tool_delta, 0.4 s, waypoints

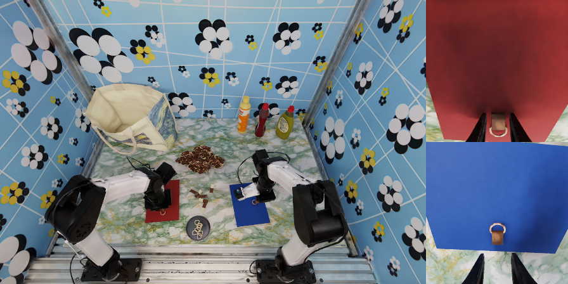R 191 837 382, 0 100 0, -17 0 99, 29. L -224 867 353, 0 100 0, 98 0 20, 26. Camera 886, -1 77 63, 100 1 0

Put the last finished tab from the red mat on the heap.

R500500506500500500501 L500500500500500500484
